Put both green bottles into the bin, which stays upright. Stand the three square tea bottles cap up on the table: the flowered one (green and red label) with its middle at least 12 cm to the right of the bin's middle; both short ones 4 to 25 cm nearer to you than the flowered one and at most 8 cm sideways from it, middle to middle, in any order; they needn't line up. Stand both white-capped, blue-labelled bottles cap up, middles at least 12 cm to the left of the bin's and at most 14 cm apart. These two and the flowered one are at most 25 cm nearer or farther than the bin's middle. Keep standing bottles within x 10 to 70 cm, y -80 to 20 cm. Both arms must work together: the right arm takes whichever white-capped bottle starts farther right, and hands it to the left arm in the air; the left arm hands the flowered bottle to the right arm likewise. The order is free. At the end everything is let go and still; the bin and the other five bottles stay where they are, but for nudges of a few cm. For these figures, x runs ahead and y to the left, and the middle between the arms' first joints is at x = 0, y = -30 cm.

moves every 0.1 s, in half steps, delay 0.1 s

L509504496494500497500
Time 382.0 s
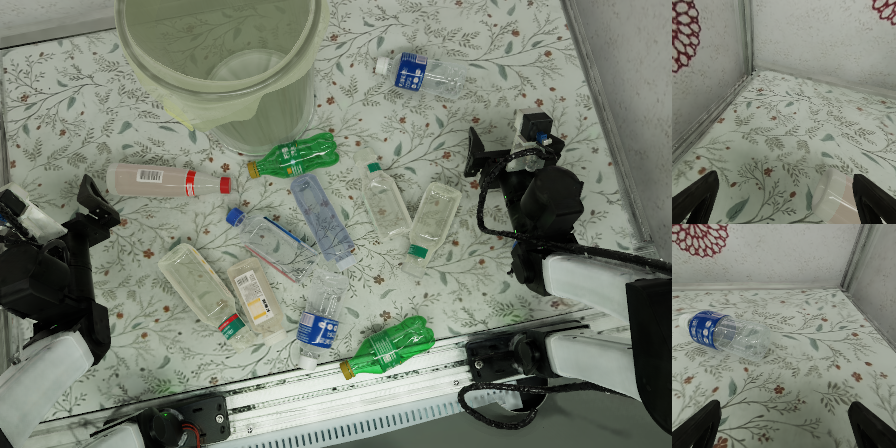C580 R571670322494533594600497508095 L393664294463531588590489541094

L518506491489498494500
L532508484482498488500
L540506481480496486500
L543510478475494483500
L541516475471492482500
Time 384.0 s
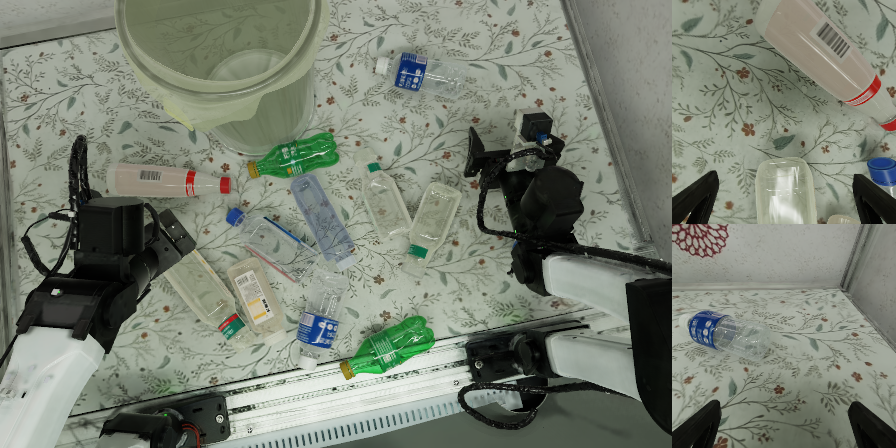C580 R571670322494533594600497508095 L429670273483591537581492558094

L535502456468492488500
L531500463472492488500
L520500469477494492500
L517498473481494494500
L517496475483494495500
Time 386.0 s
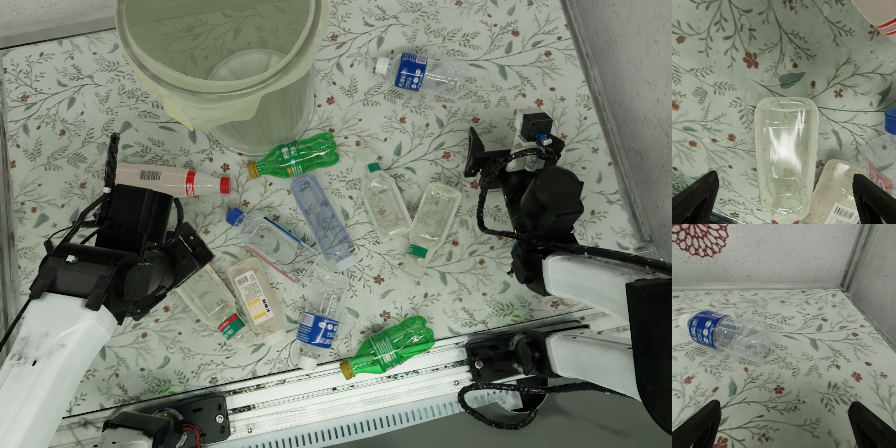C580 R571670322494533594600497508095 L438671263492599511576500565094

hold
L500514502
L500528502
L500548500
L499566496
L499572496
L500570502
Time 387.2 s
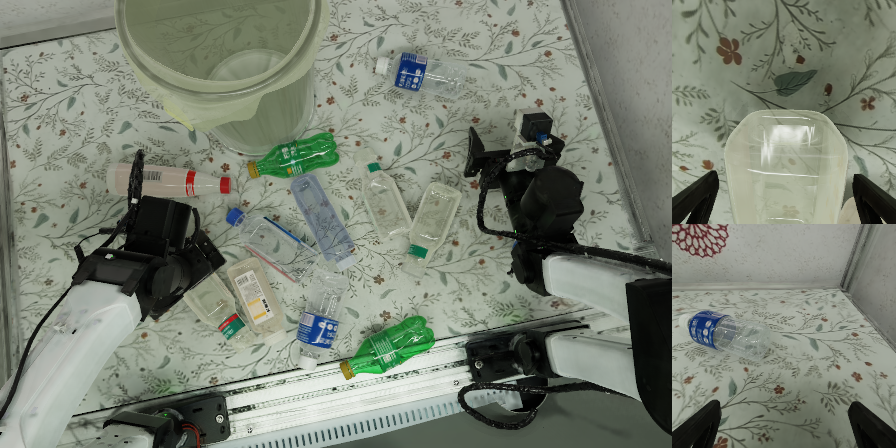C580 R571670322494533594600497508095 L439686263492599509576500564094

L496514497502498500492
L495512495502498502484
L495512493500500502484
L496512491500500502484
L494512491500500502484
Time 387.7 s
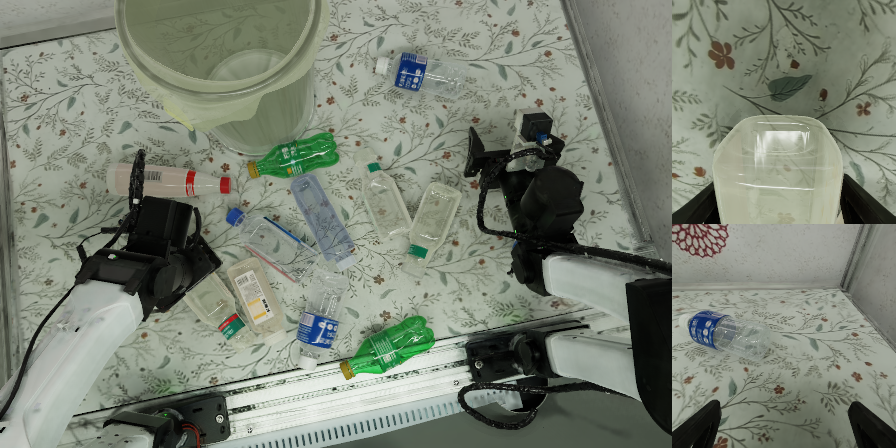C580 R571670322494533594600497508095 L439687264492599511576499565071

L495508493500500502484
L496504497500500502484
L496502499500500502484
L496502499500500502484
L496502499500500502492
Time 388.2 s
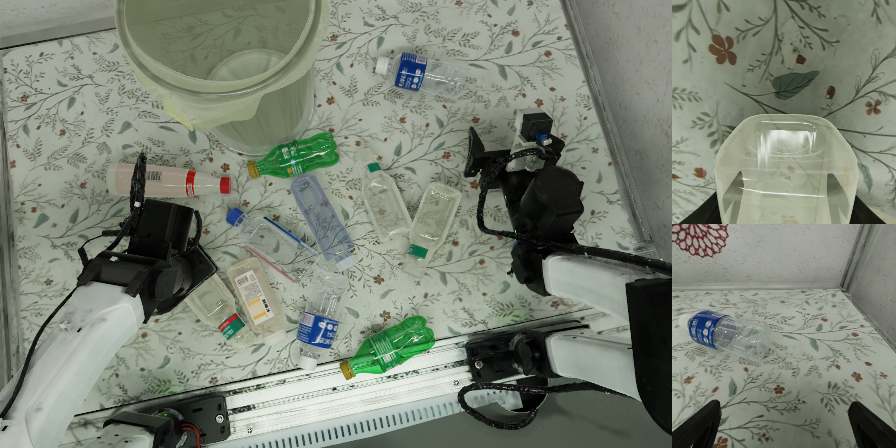C580 R571670322494533594600497508095 L439688263492599510576500565059

L496502499500500502492
L496490499500500502492
L496480499
L491450496497508493490
L486422497496514487490
L504396509499520473490
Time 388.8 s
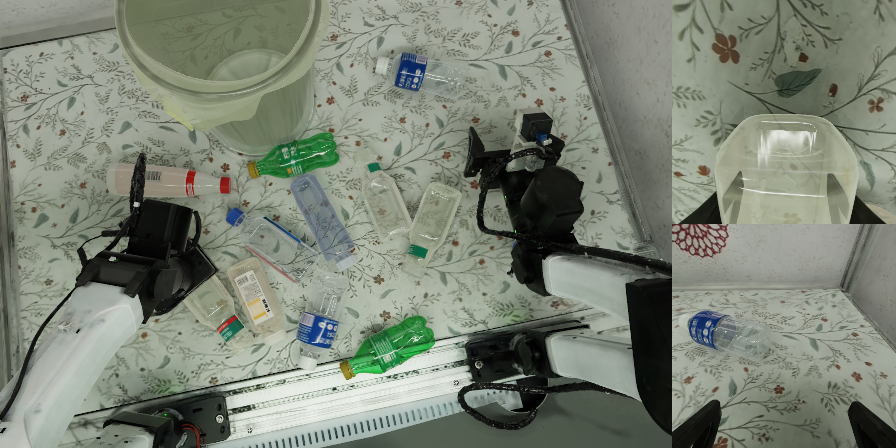C580 R571670322494533594600497508095 L438686262492599509577500564059

L527386517501524464490
L535420507498520469490
L530454493494516477490
L519476483495510485490
L514478490496506489490
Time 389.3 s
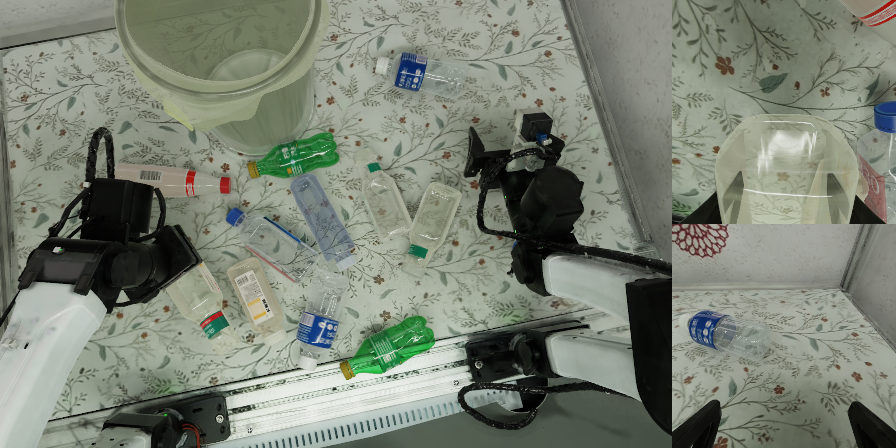C580 R571670322494533594600497508095 L439674265505599509581491557059

L511478498500504490490
L508478501501502492490
L507480503503502493490
L505484505505502495490
L504490503
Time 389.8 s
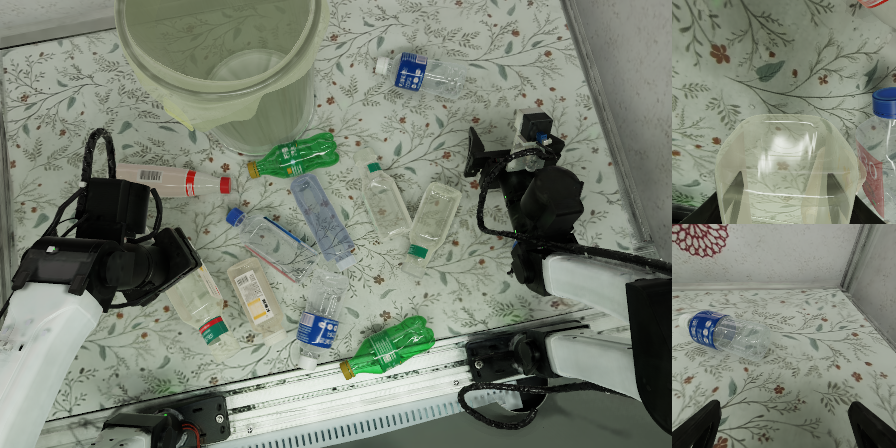C580 R571670322494533594600497508095 L440672265508599508582489556059

L502496502
hold
hold
hold
R489488494503492496500 L507484507503498494490
R480476488508484491500 L514468513504498489490
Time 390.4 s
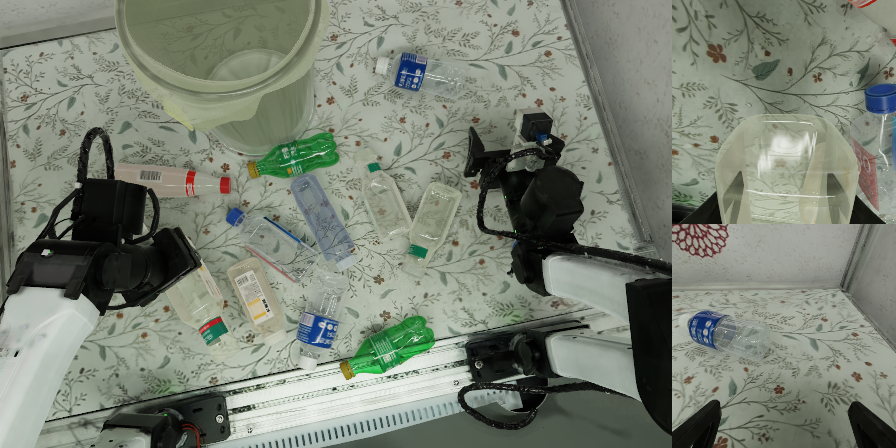C580 R571670322494533594600497508095 L440671265510599509582487556059

R467460480513474486500 L533452520506498477490
R454448473517464483500 L549444522508498469490
R445446469518458479500 L568448519506500460490
R437450466519454477500 L579454515504500458490
R436458461519452475500 L589462513503500454490
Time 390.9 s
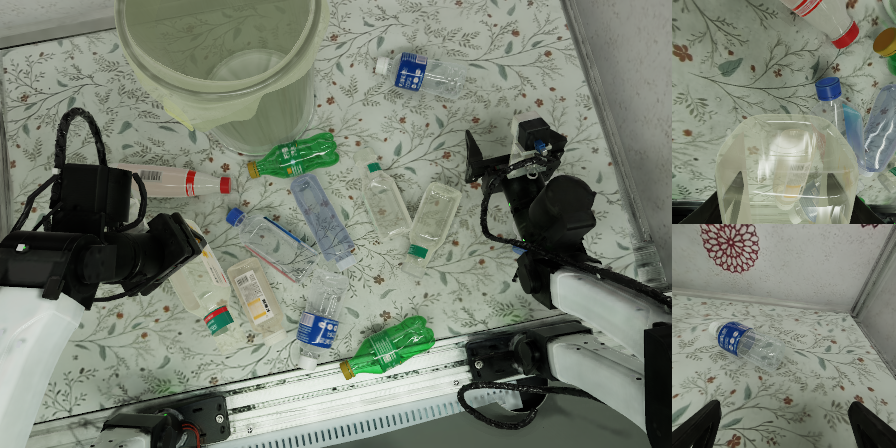C580 R566661319482524595597488522095 L447662270524596515579472554059

R435464457519452473500 L597468514503500454490
R435466455519452473500 L603470517503502452490
R436464453521452474500 L605468526505502450490
R438464452521452474500 L604468530505502450490
R439468448521454475500 L606470530505502450490
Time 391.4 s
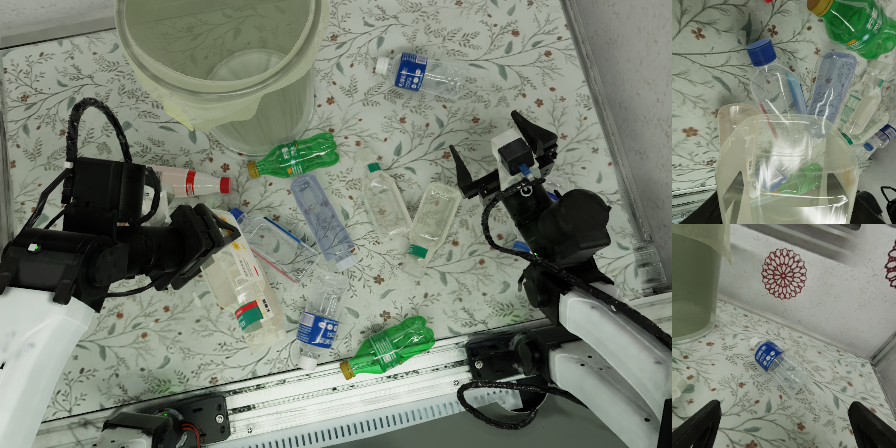C580 R556651313459514590585469543095 L462655272549586516570451552059

R439472444523454476500 L606474530503504450490
R440474442523454476500 L606476530501504449490
R443478438525454476500 L605480528498506449490
R445478435525454476500 L605482524498508449490
R448478431526454479500 L604482522496510448490
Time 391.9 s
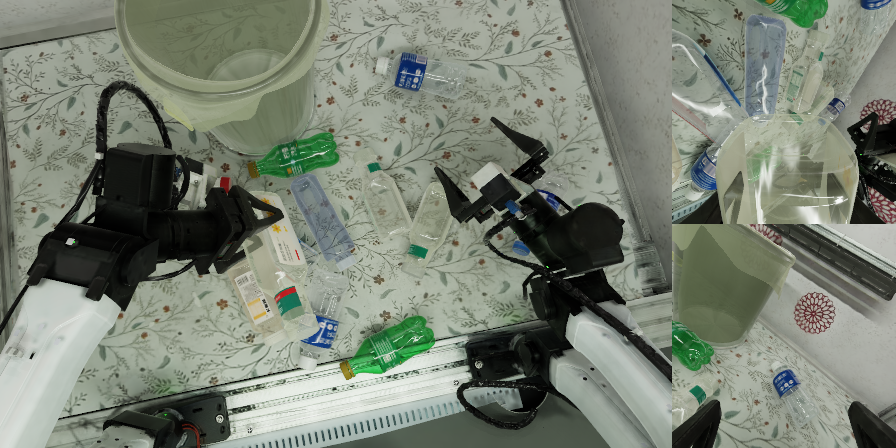C580 R546643304439506579566450556095 L480649277570569518555432548059

R448480429526456479500 L604478520498510449490
R451482427528456481500 L602474521498512449490
R453484426528456481500 L600472519498514449490
R457484425528456481500 L596470520497516451490
R458484423528456481500 L592470518499516453490
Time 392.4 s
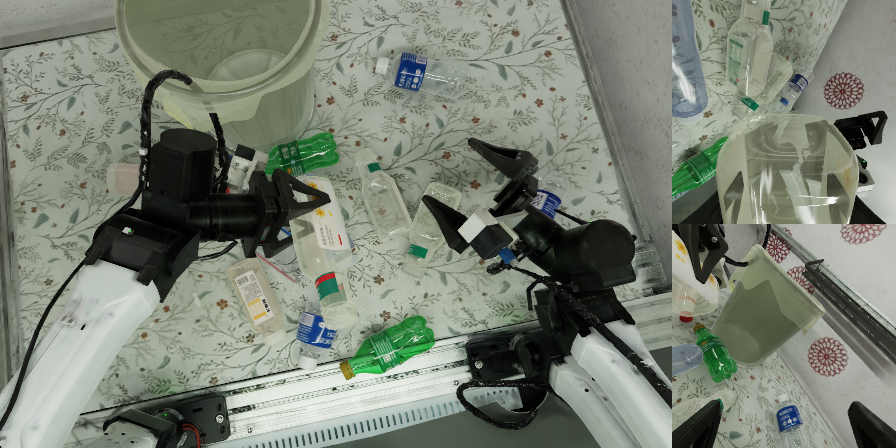C580 R537636291419500559543430558095 L499644282589545512535418546059

R458482423530456483500 L587470514498518455490
R461482427529458485500 L579470511500518459490
R472484446520468490500 L558478505500514469490
R476480453520472492500 L551478501501514474490
R480478457520476492500 L544476502503512476490
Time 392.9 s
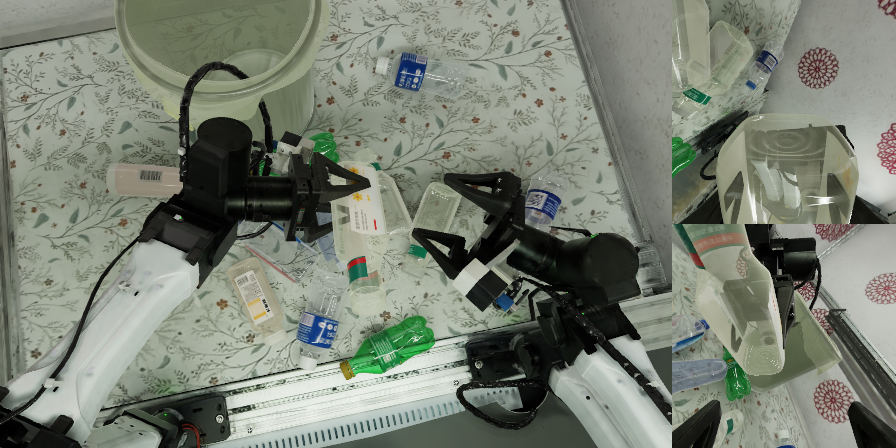C580 R532634280409499541525419554095 L511641284596528506522414546059

R482476458520476494500 L544480502502512478490
R485478462517480495500 L540484502502512480490
R489484473511484496500 L533484500503510484490
R490486478509486496500 L528482501505510485490
R490484480509488498500 L526482501507508487490
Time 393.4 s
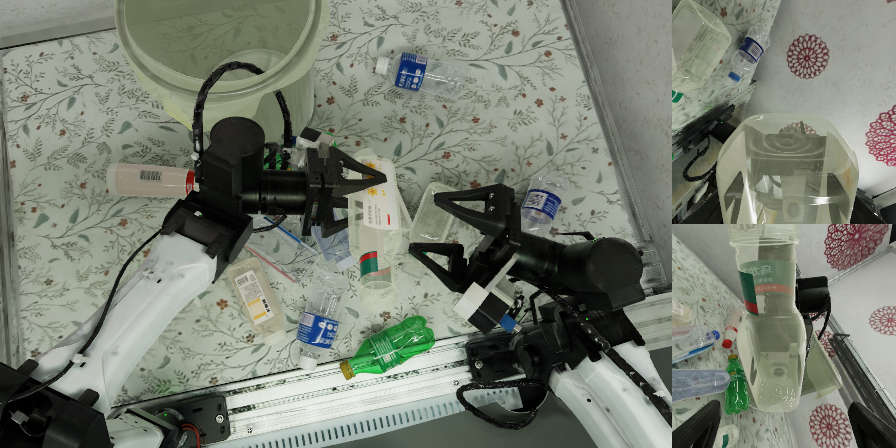C580 R529632274405498531517414548095 L516639285598519502516413546059

R490482478509488498500 L529486499505510487490
R490484476509488498500 L529490497505510487490
R492482478511488498500 L529490497505510487490
R494484480509490498500 L523492498504508489490
R494486487504492499500 L519492497504506491490
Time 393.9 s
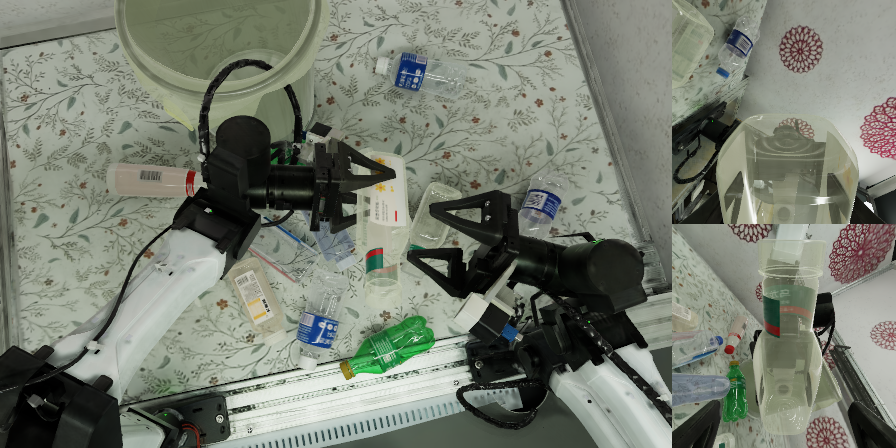C580 R528630271403498525513411544095 L519637286599514500513412545059

R496486491502494498500 L515494497503506493490
R497490493 L513496496503506494490
R497490493 L513500494503506496490
R497490495 L513500496503506496490
R497492495 L511502496503504496490
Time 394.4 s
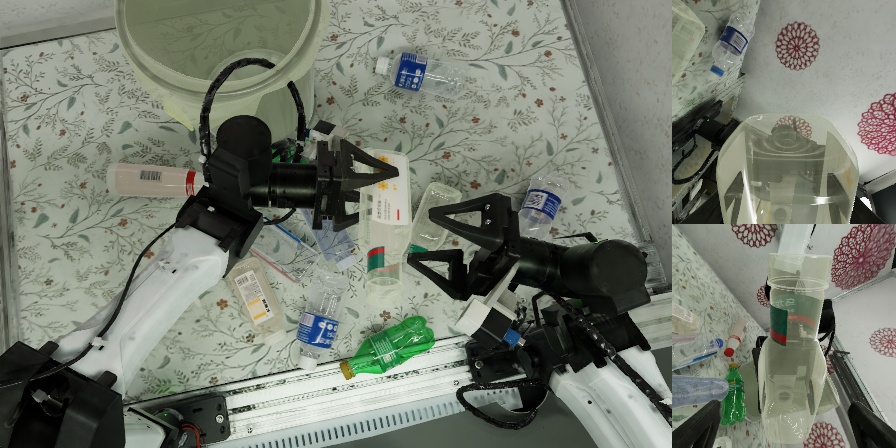C580 R527629270403498523511410543095 L520636286599512499511411545059

R498494498 L507500497
hold
hold
hold
L500504500
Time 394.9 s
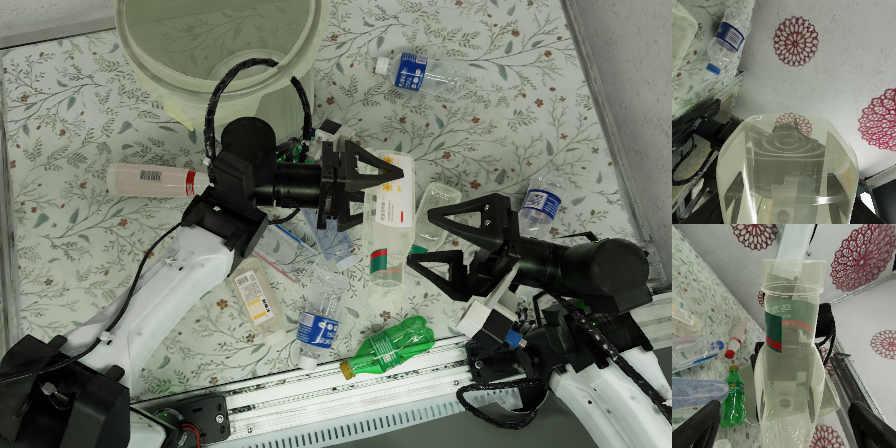C580 R527629269402499522511410543095 L521636286599510498510410543059

L500504500
L500504500
L500504500
L500504500
L500504500
L500504500
R487496504 L500504500
R472496509 L498504500
R459496513 L498504500
R459498521502506500500 L498504500
R467494524504508501500 L500504500
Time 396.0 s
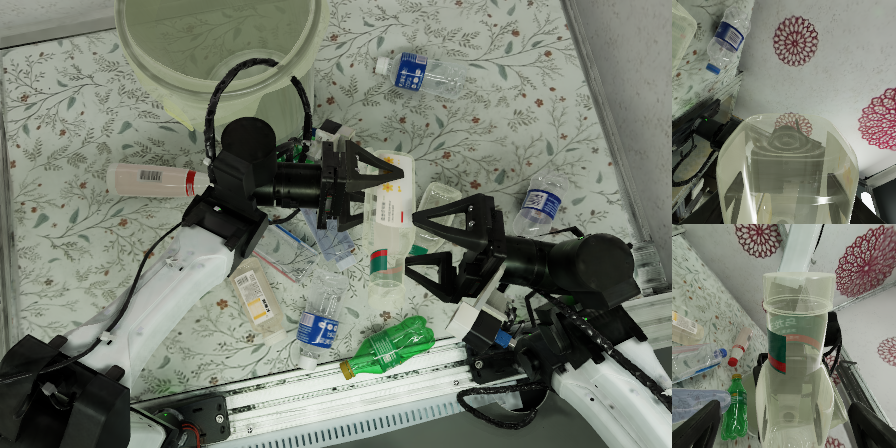C580 R522629268401500517508411545095 L521636286599510497510410543059

R479490523508510501500 L498504500
R484488519507510503500 L498504500
R485492515506508503500
R483492513506506503500
R483494515504506503500
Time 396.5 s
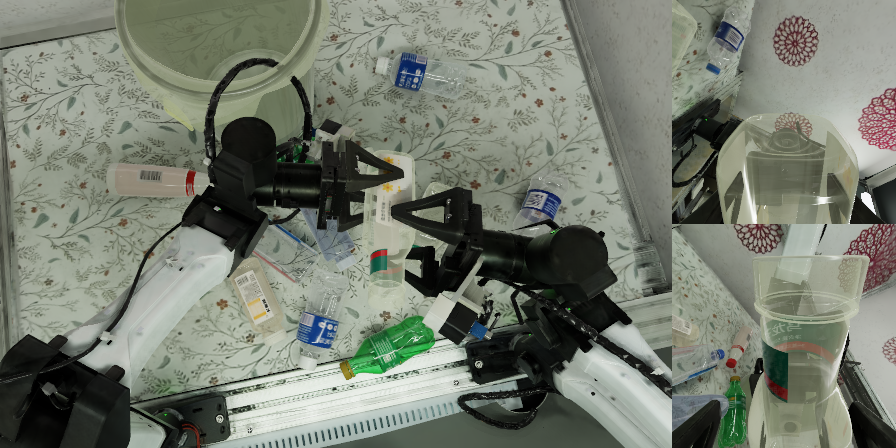C580 R517629271402501519508411545095 L521636286599510497510410543059

R488492512504506503500
R490492512504506503500
R488492510504506503500
R490494510504504503492
R494494509504504501492
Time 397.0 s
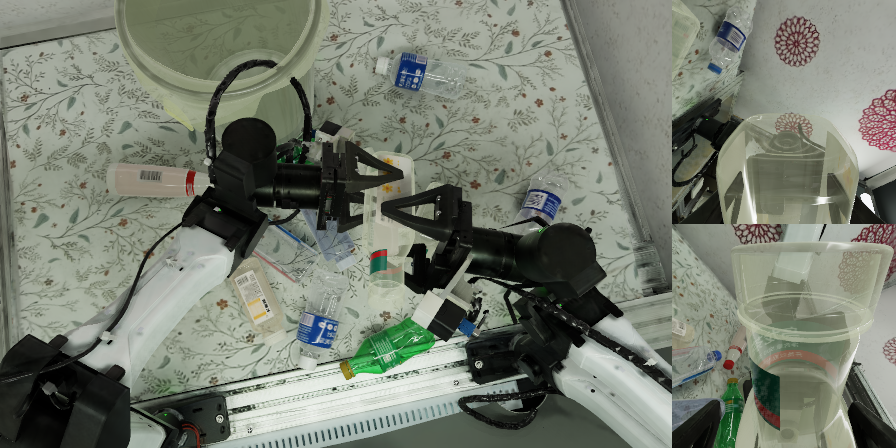C580 R514629271402501519508411544092 L521636286599511497511411544059

R500494510504504503484
R500494508504504503484
R501498506502504500484
R501500506502504500484
R501500506502504500484
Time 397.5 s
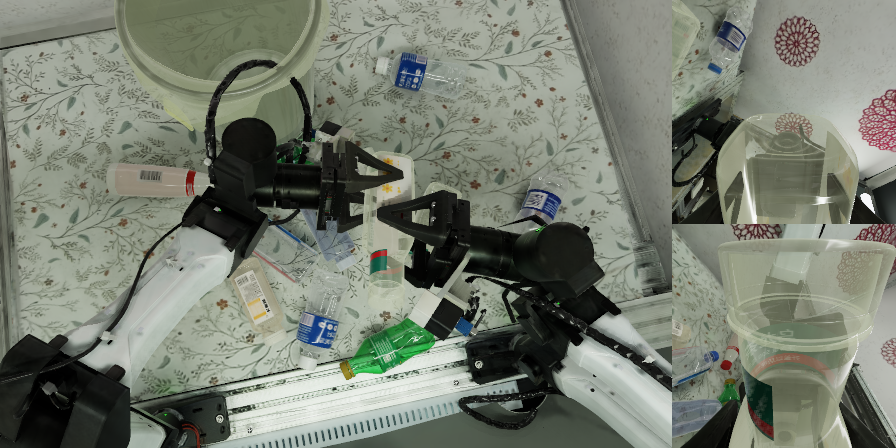C580 R514628272402500520509410543066 L521636286599511497511411544058

R499500504500502500484
R499502504500502500484
R499500504500502500484
R500500502500502500492
R502500502500502500492
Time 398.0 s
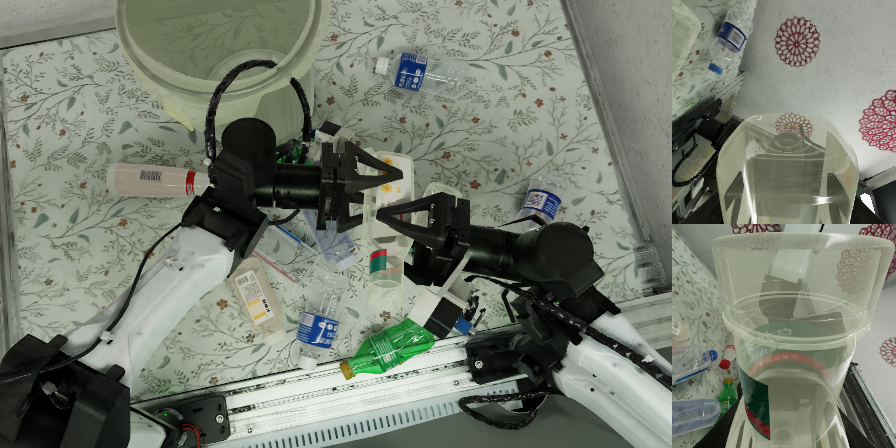C580 R514628272402500520509410543059 L521637286599511497511411544058

R502500502500502500492
hold
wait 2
L502498500502500500530
L502498500502500500530
L500498500500500500519
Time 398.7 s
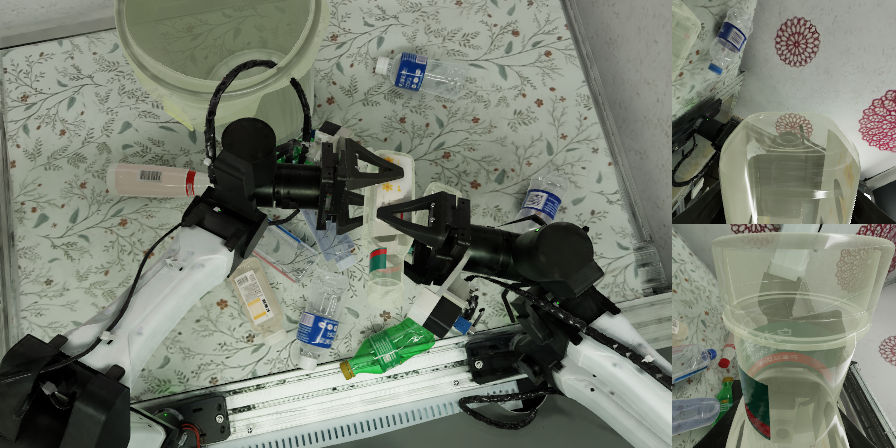C580 R514628273403500523510410543059 L521637286599511498511411544087

R499500494
R500502492
R500500492
R499500494 L492498500
R499500494 L484496501
R499502496 L461494501
R499502496 L441492499
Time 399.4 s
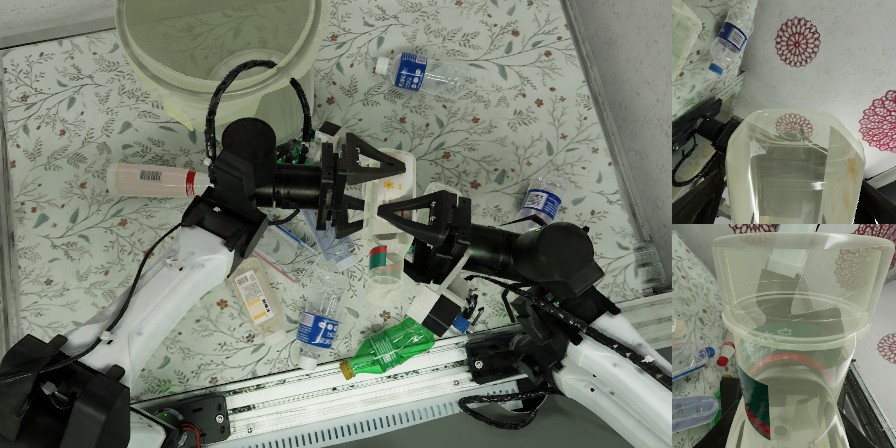C580 R514628273403500522510410542059 L521637286599511497511411544087

R499504516494502501490 L428476482507500497500
R500504535487506502490 L427460464513502496500
R499506559479510504490 L439444446520502494500
R500498577476514508490 L444436442522502494500
R500488586475514514490 L447440447523500494500
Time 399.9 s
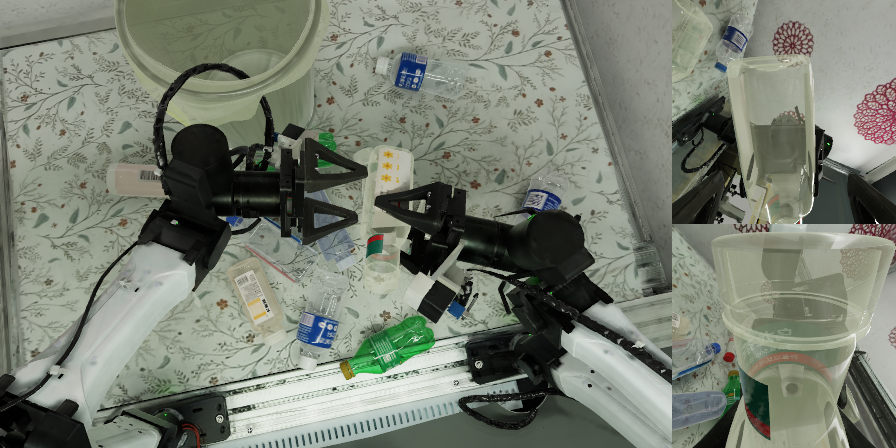C580 R514632278403503525510414549059 L508632283599510501509409540087

R500486586475514516490 L446442451523498494500
R500484586477514516490 L448446453523498494500
R500484584477514516490 L450446454524498492500
R500486586476514518490 L455452457523498494500
R502492588474514517490 L460456462522498494500
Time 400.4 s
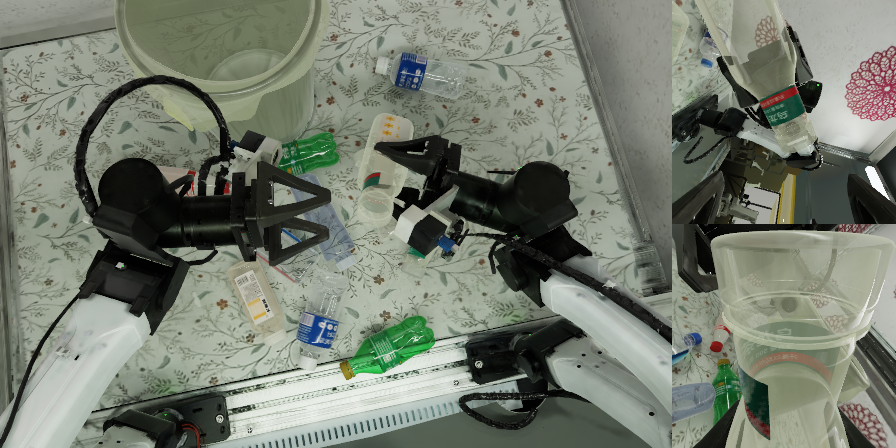C580 R513633295406504534519424563059 L499620274600506506504404526087

R503496590474514517490 L474470475515500497500
R503496590474516517490 L485486485509502498500
R505496591474516517490 L493496493
R505498591474516517490 L495500495
R506502595474516519490 L495500495
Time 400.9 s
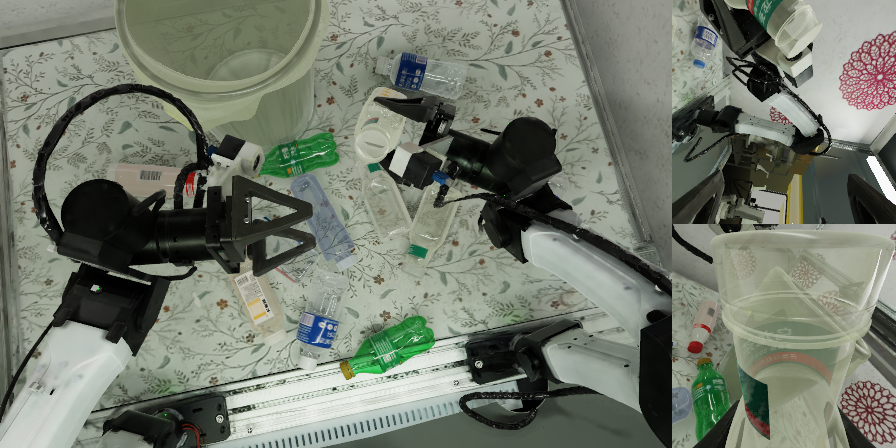C580 R513635311408503540530438573059 L495616271600503507502402519087

R506506595474518519490 L495500495
R506508595474518519490 L495498495
R507508593474518519490 L496496497
R508508595474518519490 L498494498
R508512595474518519490 L498496498
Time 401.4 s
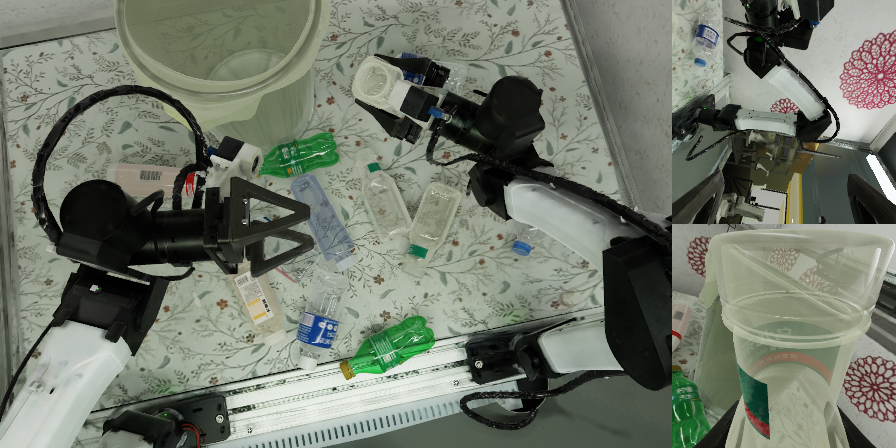C580 R513638328412502547541454579059 L495616270600503507502402519087

R506516595474518519490
R506520595474518519490
R504522594474518519490
R504524594474518519490
R499528593472520517490
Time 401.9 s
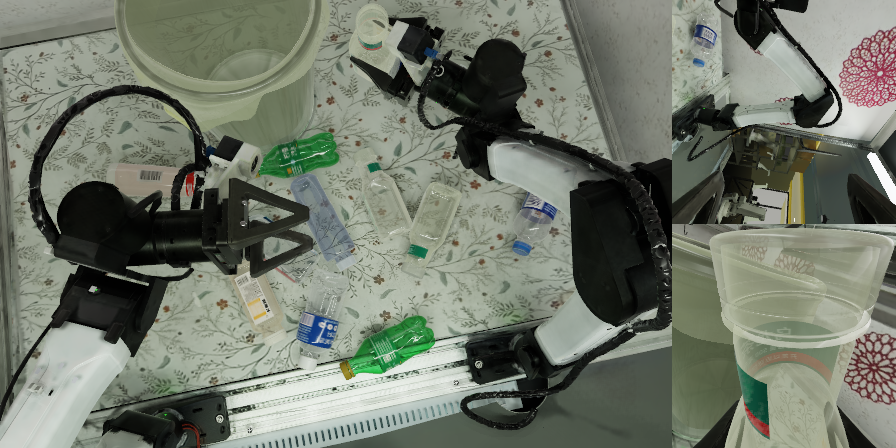C580 R512641345416502554551470581059 L494616270600503506502402518087

R497534593472520517490
R491544590471520515490
R484552584471520515490
R477562579469518512490
R472566574471518511490
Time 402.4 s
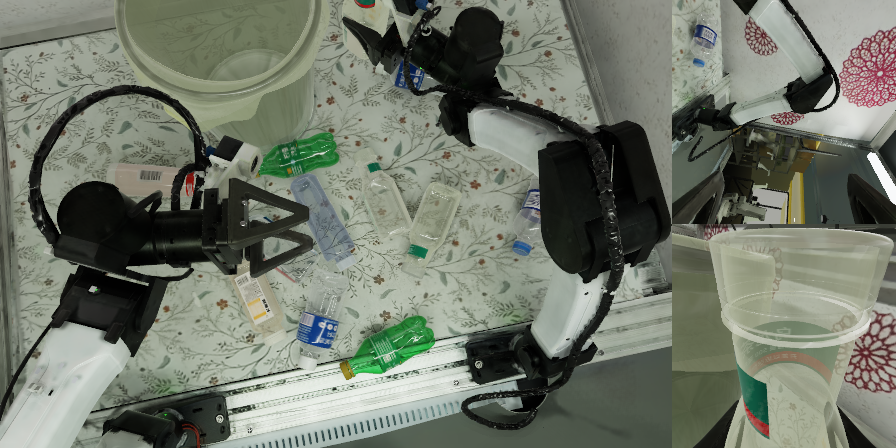C580 R510645362421502562561486578059 L494616270600503506502402518087

R463572564474516509490
R465574554476516508490
R476564538480514506490
R488562528485512503490
R496556522489510504490
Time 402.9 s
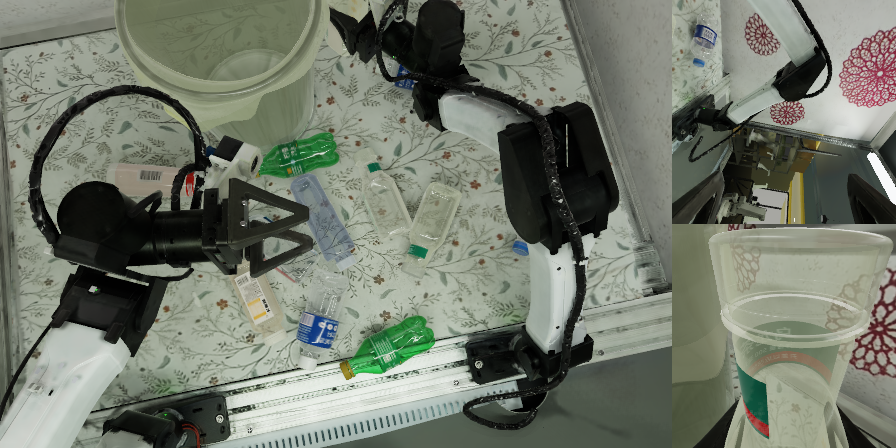C580 R503655372425506566566498575059 L494616270600503506502402518087

R496552520493508503490
R495548515493506503490
R494540511497506504490
R495530507
R497524506
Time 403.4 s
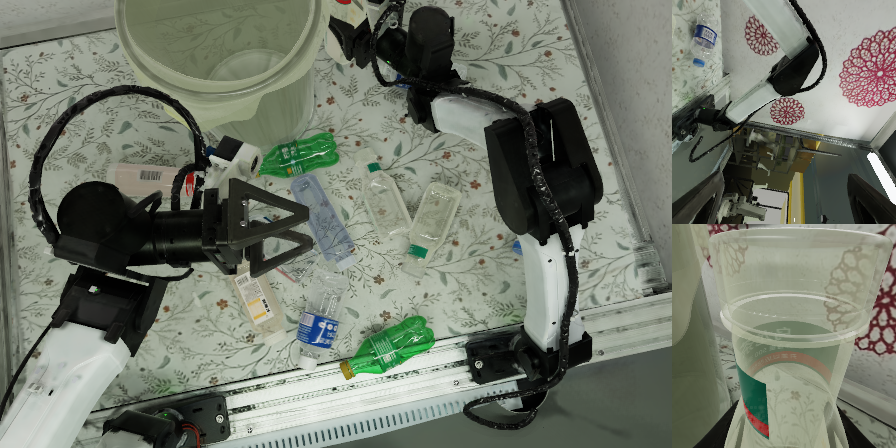C580 R503664374427510568568501573059 L494616270600503506502402518087

R497524506
R499520506
R499524506
R497524506
R497522506
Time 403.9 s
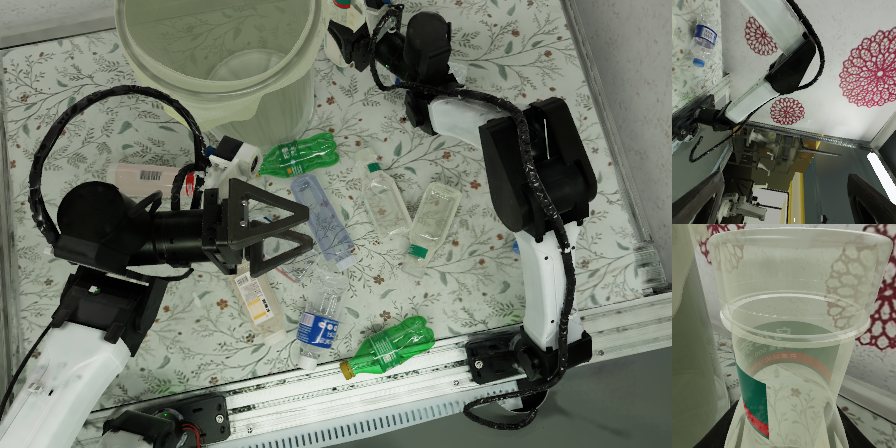C580 R503666374428509568569501573059 L494616270600503506502402518087

R497518506
R499516504
R499516504
R497516504
R497516504
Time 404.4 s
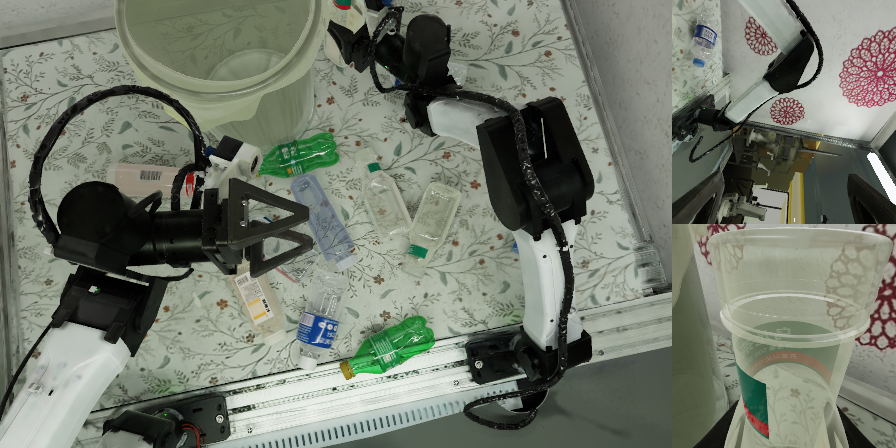C580 R503666374428508569569501572059 L494616270600503506502402518087

R498516502
R500516500
R502516498
R502516498
R500516498
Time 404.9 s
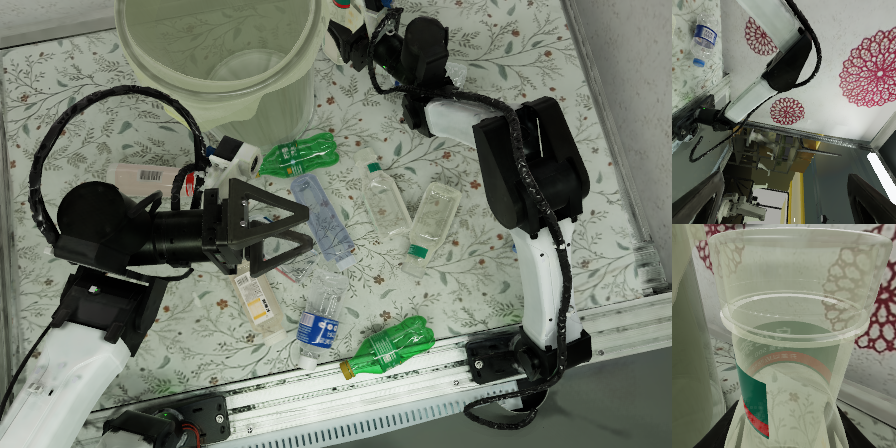C580 R503666375428506570570501572059 L494616270600503506502402518087

R500516498
R500516498
R500516498496498497532 L509508496503502505500
R500516498496498497532 L518516491507504507500
R500512498496498497521 L532528484510508514500
R500490500 L543532480515512519500
R507468495508500501500 L550536475518516524500
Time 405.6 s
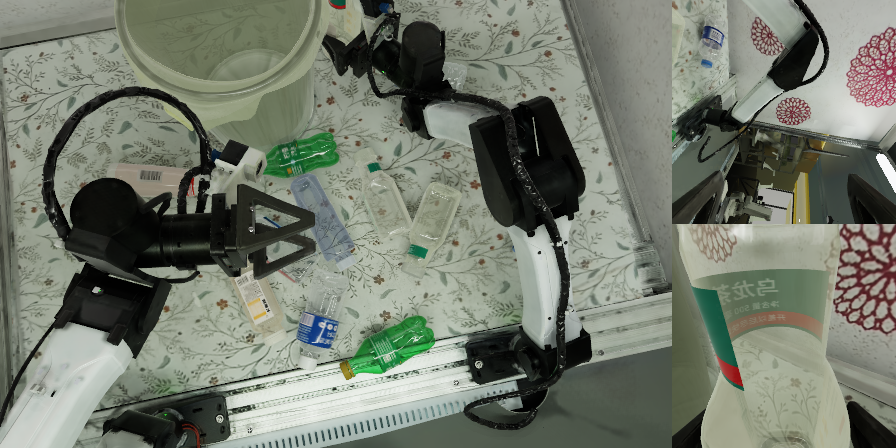C580 R503672374429511569570503572089 L496619269600507505506401516087

R514462488508500501500 L549538477519516526500
R532452473508500501500 L549552479519516530505
R542428461511500504500 L549564477516518534505
R546386460517500507500 L548568474517520538500
R553360465520500510500 L548568472521522541500
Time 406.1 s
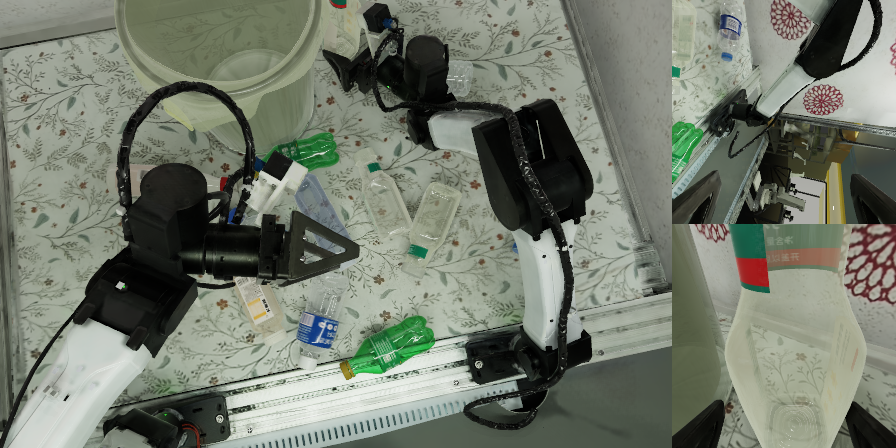C580 R506676368429518568570506571089 L506626263597522495522403501091

R553356467517502509500 L544566470522526543500
R549364465512502510500 L543568467522528545500
R546378460504502509500 L537568468522528547500
R547394456498504510500 L533570468520528546500
R550408452490506508500 L528568469519530548500
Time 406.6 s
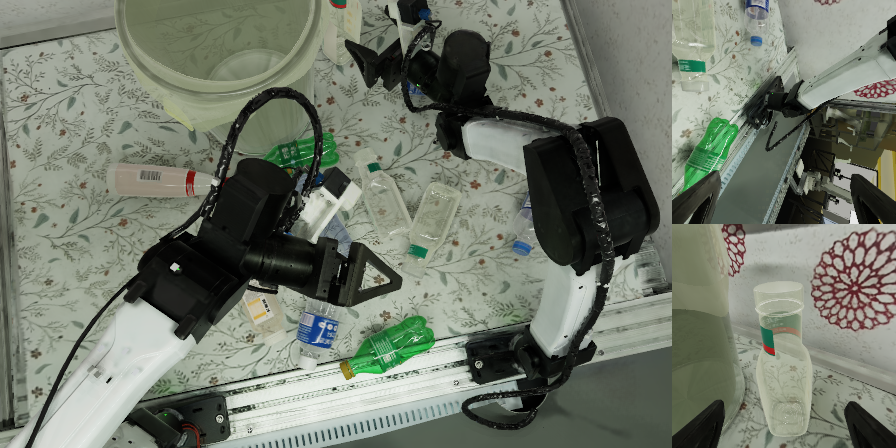C580 R516658361431514571572507569089 L515635257587547485544412482091

R552414451486508510500 L526566470519530548500
R555418447480510510500 L524564470519532548500
R557424446478512510500 L520564469517532548500
R559432444471516511500 L518562469517532548500
R560440442470518510500 L516562468517532548500
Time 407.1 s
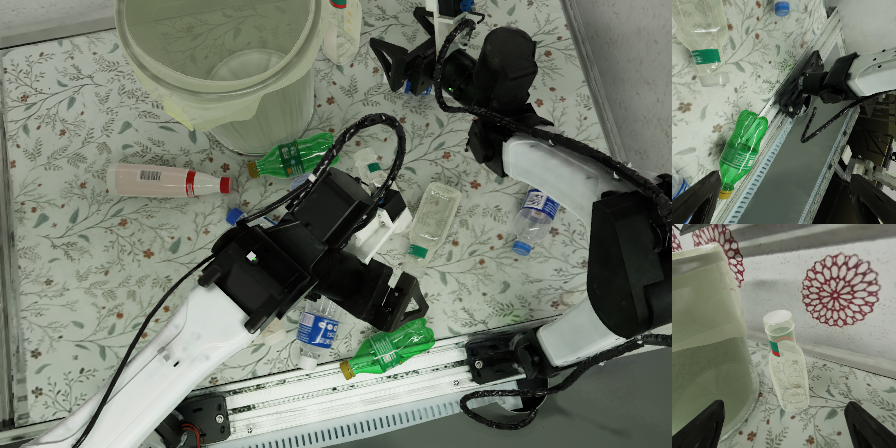C580 R526643350434520573575519563089 L523646252566572477560432458091

R560450440465520512500 L514562470517532548500
R563456439463522511500 L512562470517532548500
R563460439463522511500 L512562472517532548500
R563464435461522511500 L510562471517532550500
R558472440465522512500 L508560471519532550500
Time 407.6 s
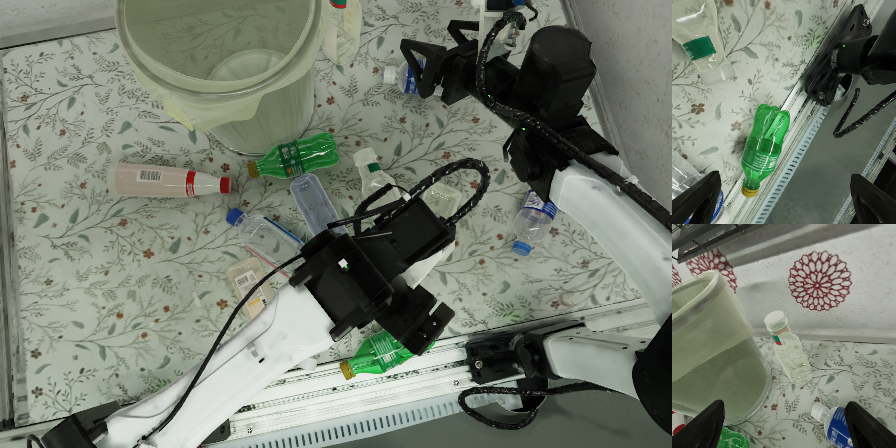C580 R535634340441529575580534550089 L528654247543587476563452439091

R553478445468520510500 L506560471519532550500
R536486462478514508500 L502560470519532550500
R523490478487508504500 L499558471517530548500
R512484490497504504500 L490546480513522539500
R511476494 L485540481511520537500
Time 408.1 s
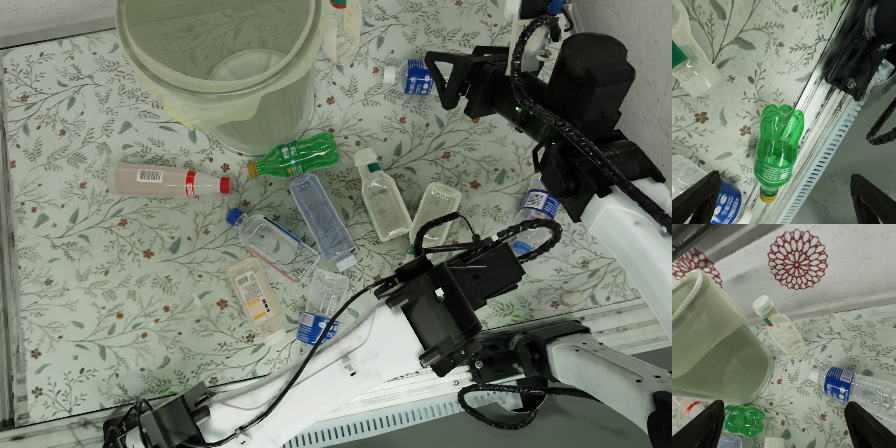C580 R542634333446541574582545535089 L534662242518597483556476421091

R509470498508504501500 L487536483510518532500
R509468498508502501500 L493534484510518532500
R506468499508502501500 L493536482509516530500
R504474499508502501500 L487530483503510525500
R502482502 L485528485504508523500
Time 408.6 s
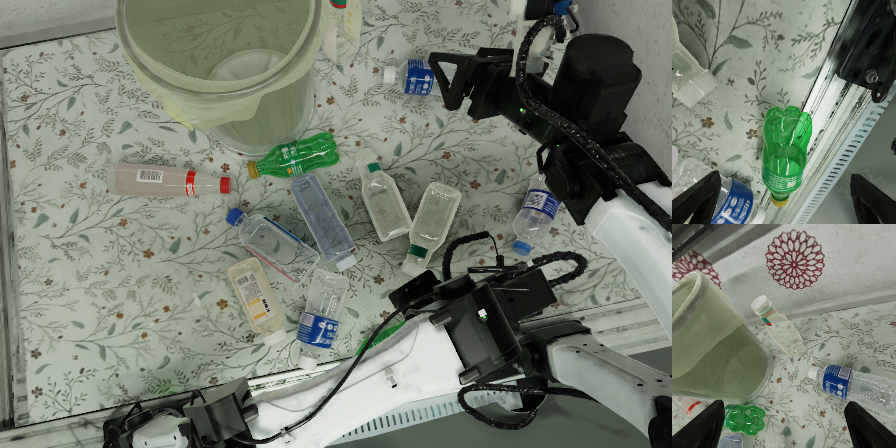C580 R543632332447541575583545534089 L536667240504599490550489414091

R500488502 L487526485504510523500
R499492504 L493528484506510523500
R499492504 L496532481505512525500
R499492504 L489528482502510523500
R500492502 L486522487501506518500
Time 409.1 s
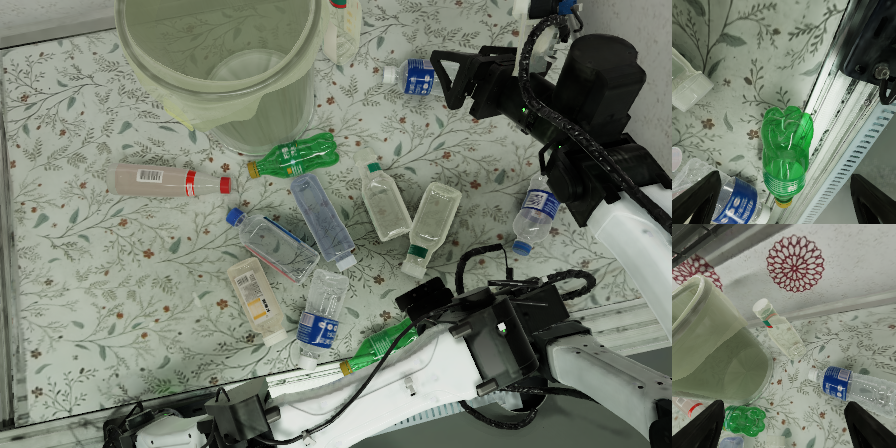C580 R543631332447540575583545534089 L537669239497600494545495411091

R500494502 L481518490499502516500
L483516491499502514500
L485516491497502514500
L485516491497500514500
L489514492498500510500
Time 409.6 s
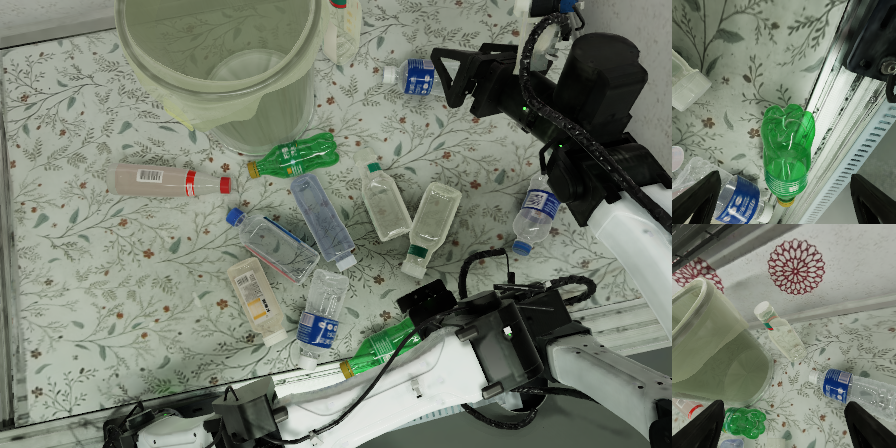C580 R543630332447539576583545535089 L536670238494600494544498410091

L491510492499500508500
L495504495
L496502497
hold
hold
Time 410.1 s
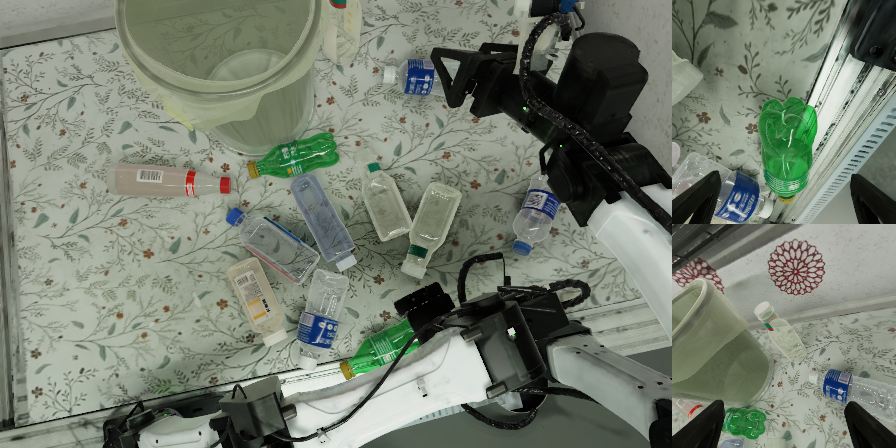C580 R543630332447539576583545535089 L534671237489599493543499410091

hold
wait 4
L502514500
L502528500
L502548498
L502564498500498498500
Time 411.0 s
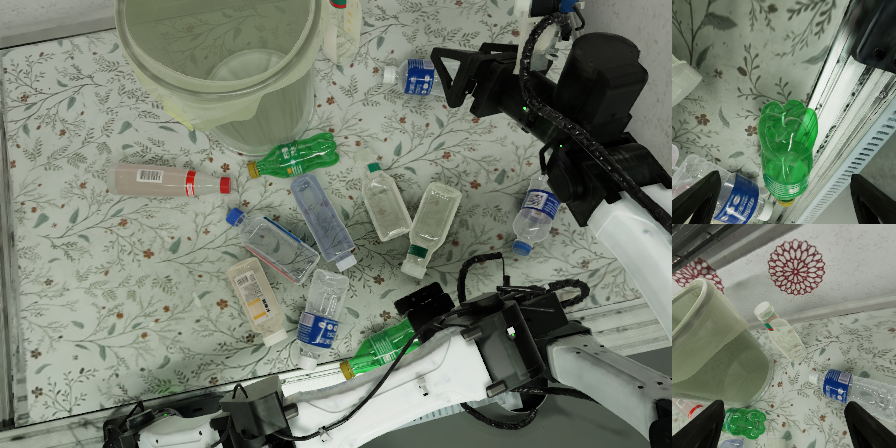C580 R543630332447539576583545535089 L534673237489599493544499410091

L506564499
L512560502503498493500
L518544503504500491500
L516536503504500491500
L512528502503500493500
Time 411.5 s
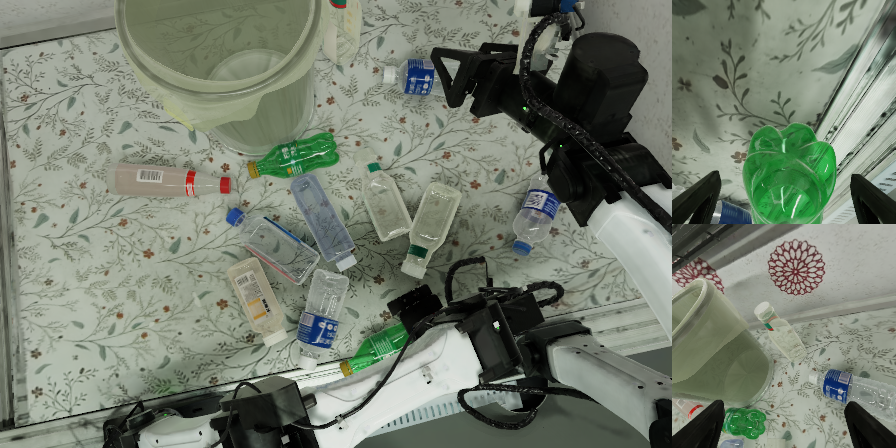C580 R543630332447539576583545535089 L534685237488599493545499410091

L506524501
L506514501501500496492
L504510499500500498492
L500508498500500498484
L498508498500500500484
